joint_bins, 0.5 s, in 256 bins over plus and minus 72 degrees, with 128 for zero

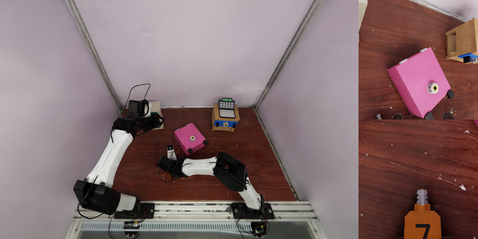R joints 70 125 83 -19 35 47, 271 120 16, 66 16 -73, 21 -98 -2, 29. L joints -12 80 85 -47 19 -30, 368 174 289, 61 -46 -65, -4 -83 55, 35. Camera -112 59 873, 64 1 -77, 0 -100 -2

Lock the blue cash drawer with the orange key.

128 128 128 127 128 128 0 128 128 128 128 128 128 95
